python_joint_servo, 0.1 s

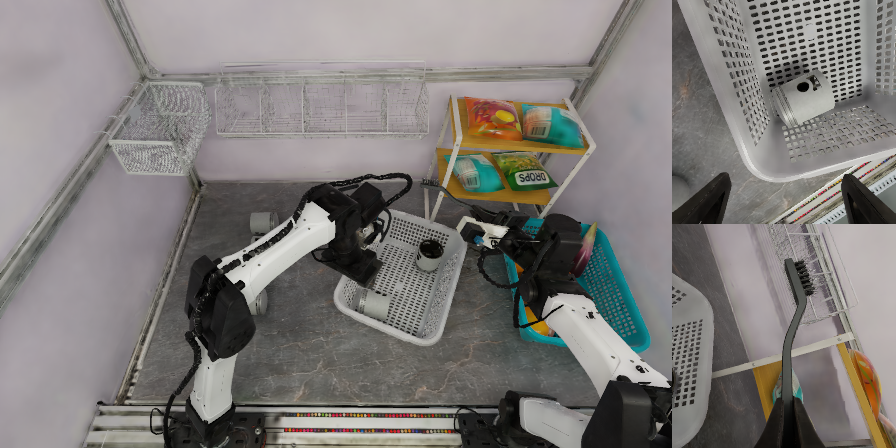R joints -6 67 40 18 -33 -70, 385 -257 276, 89 44 -13, 29 -33 90, 8. L joints -44 113 111 -79 6 -7, 282 11 176, 2 -19 -98, -61 -78 14, 78. Camera -120 39 852, 63 2 -78, 1 -100 -2
right.servo_j([-0.107, 1.170, 0.691, 0.322, -0.568, -1.218])
right.gripper.move(0.008)
left.servo_j([-0.773, 1.969, 1.929, -1.371, 0.113, -0.128])
left.gripper.move(0.078)

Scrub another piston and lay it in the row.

right.gripper.move(0.000)
left.servo_j([-0.779, 2.030, 1.944, -1.299, 0.189, 0.139])
left.gripper.move(0.077)
